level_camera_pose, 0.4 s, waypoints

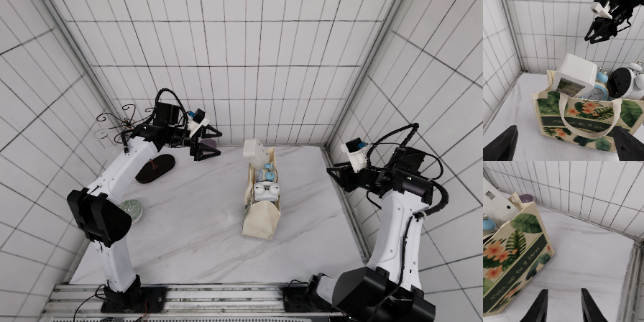R 307 487 383, -44 51 74, 87 2 50, 32. L -82 456 470, 97 25 3, 4 -3 -100, 92. Camera 800, 0 76 65, 100 0 0
R577622346456551574587502550032 L479614368597525503504497400092

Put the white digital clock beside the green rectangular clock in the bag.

done
